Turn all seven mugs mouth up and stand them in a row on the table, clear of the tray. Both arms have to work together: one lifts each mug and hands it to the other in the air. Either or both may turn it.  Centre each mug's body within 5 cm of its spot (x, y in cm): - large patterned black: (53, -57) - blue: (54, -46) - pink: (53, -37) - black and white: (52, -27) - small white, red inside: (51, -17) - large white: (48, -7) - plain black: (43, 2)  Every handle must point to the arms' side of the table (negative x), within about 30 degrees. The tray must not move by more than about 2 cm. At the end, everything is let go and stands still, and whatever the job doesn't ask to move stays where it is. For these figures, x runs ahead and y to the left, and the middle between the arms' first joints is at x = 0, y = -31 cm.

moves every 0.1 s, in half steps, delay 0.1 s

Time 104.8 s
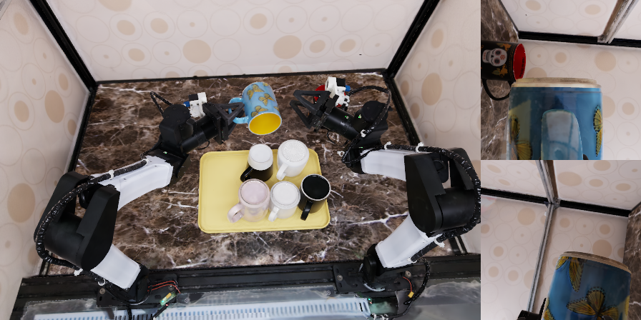C560 R536640383416486552495598518045 L503646379578506562501400508016

L500510500
L501508499
L500506500
L500504500
L500504500
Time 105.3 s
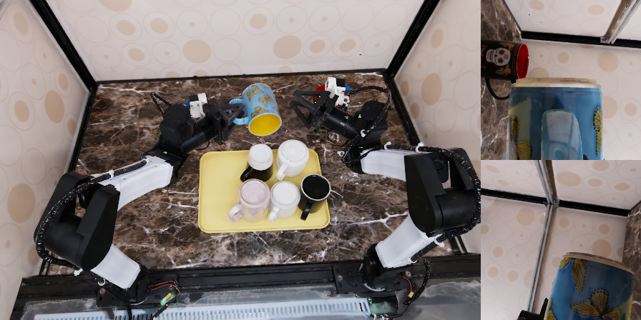C560 R536641383416487552495598518045 L503647379578507562502400509016

L501504499
L484500518500480500490
L464496538503460500490
R509504519497526503500 L445490550504436499490
R517506536493552504500 L434482552509422498490
R502508520488570505500 L434484541510416499490
R486508491487580504500 L435482529511414498490
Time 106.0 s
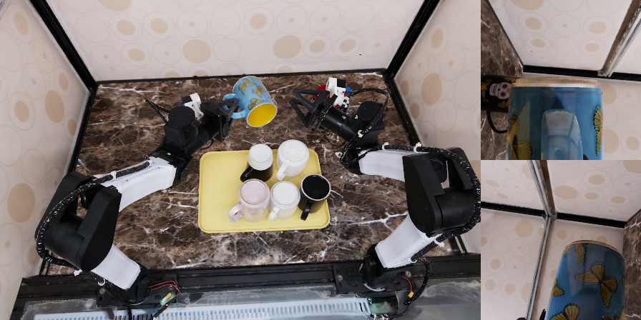C560 R536642386422488561497599516045 L498647385560508579502400508016

R474494462489580502500 L440486520511420501490
R475484455493582501500 L443490514511426501490
R484488458490576501500 L448496512510438499490
R491498460489572499500 L457502512508446500490
R499502469489560499500 L468506513506460500490
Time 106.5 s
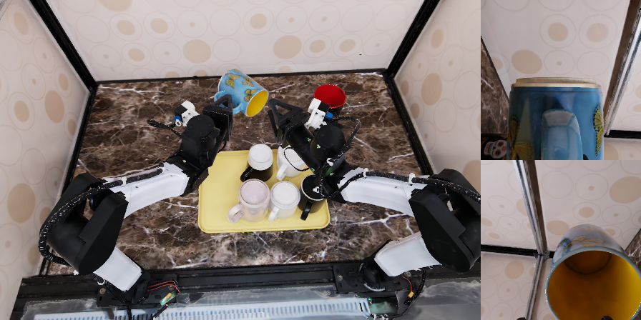C560 R520641376447492585501599510045 L493646387526505596503400505016

R500488473493550501500 L480506510504470499490
R504476486498538504500 L485496508506480497490
R502476490501528504500 L490486507507486496490
R507490496501520501500 L493482507507490496490
R507498499499512499500 L494482505506492495490
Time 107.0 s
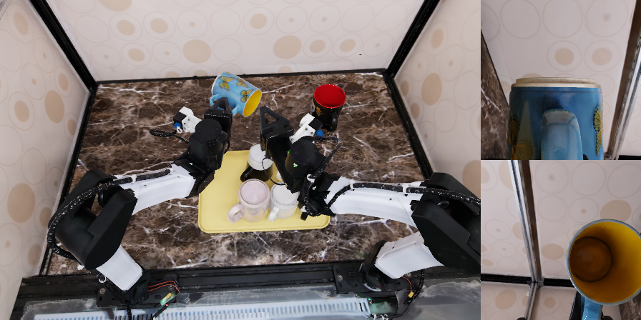C560 R516640370467495594503600507045 L491649387514506599505400506016

R508498500500508500500 L497484506506494495490
R506494500 L498486504506494495490
R503492497 L498488504506496495490
R501492499 L500494503
R500492497
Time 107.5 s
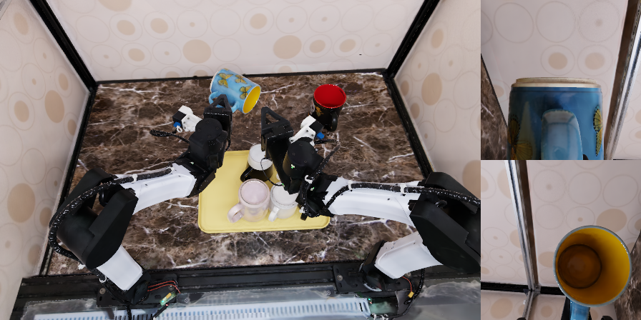C560 R517641370471496596505600506045 L490647388511503599503400503016

R500492497
R499494499
R499494499
R500494500
R501496499
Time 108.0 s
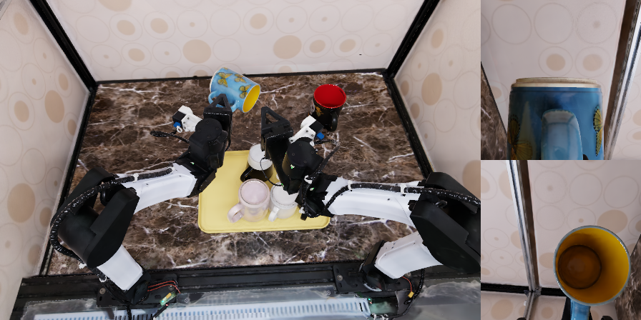C560 R517640370471495596504600506045 L490647388511502599503400502016

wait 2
R491496508501496501500
R479494519503490503500
R468496548503490503500
R457508574500490500500
R460512590
R463510587500494500500
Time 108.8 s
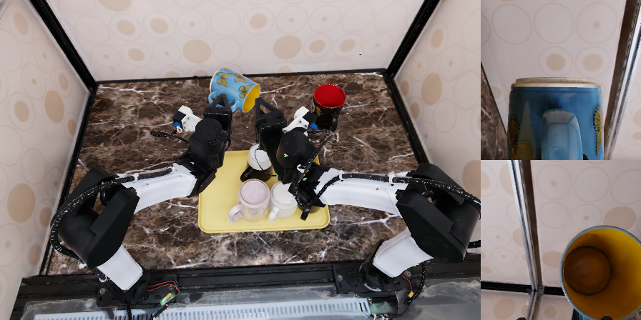C560 R512639378469494595503600508045 L490647388511502599503400502016

R471504572
R476506562499496501500
R482510546
R485514535
R492520521
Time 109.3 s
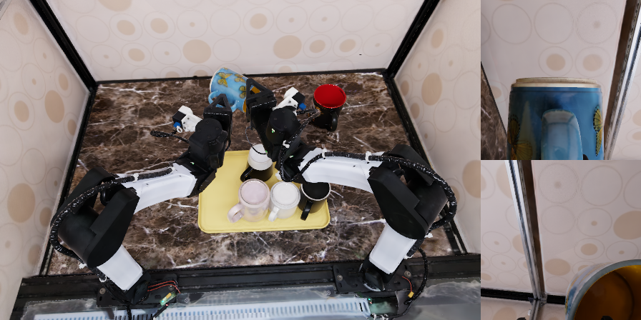C560 R508636390469491595502600510045 L490647388511502599502400502016

R495522512
R498522510
R498522510
R498522510
R498522510
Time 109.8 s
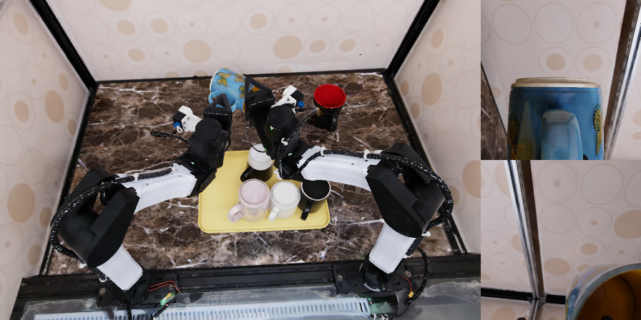C560 R507636391468492594502600509045 L490647388511502599502400502016

R500518508
R498512504
hold
hold
R500498500501500501464
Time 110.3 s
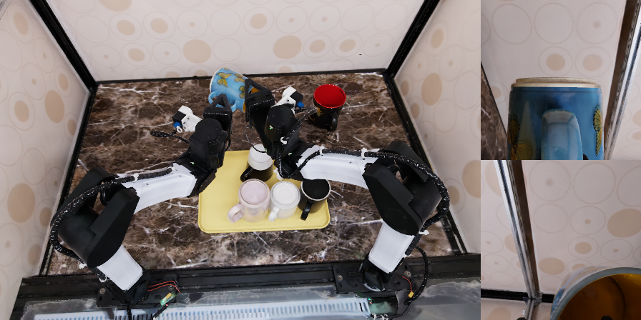C560 R507639392467494594503600507045 L490647388511502599502400502016

R500498500500502500464
R500498500500502500480
R500500500501502501495
R501500501501502501495
hold
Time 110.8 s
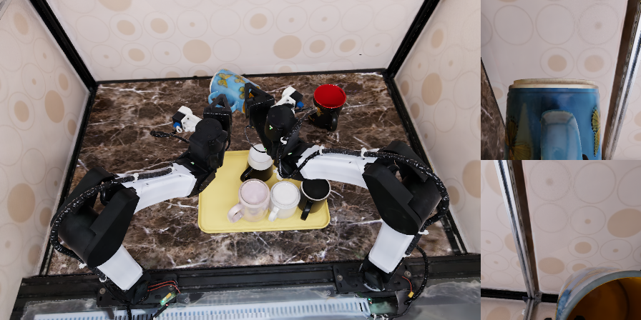C560 R507639392467494594503600507014 L490647388510503599503400503016

R503498500501502501505 L501496499
R503496500 L503496497
R503496500 L501496499
R503496500 L501496499
L501496499
L501496499
R500496500 L501496499
R500496500 L501496499
L501496499
R503496500 L501496499
hold
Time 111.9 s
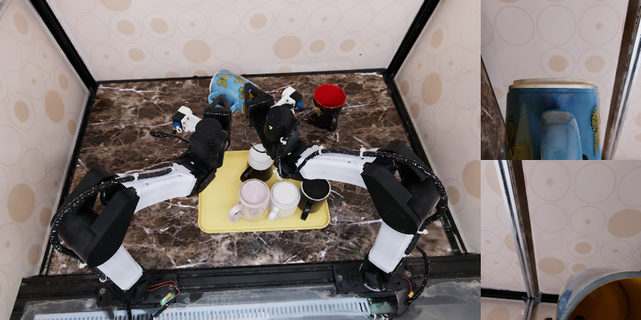C560 R507639393467494594503600508013 L490647388510503599503400503016

hold
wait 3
R506458497508500512490 L500532497491500508535
R509418492519500524490 L500566497481500517535
R503420492519496521491 L497572497479498519526
R496412487522492521491 L487588501472494523500
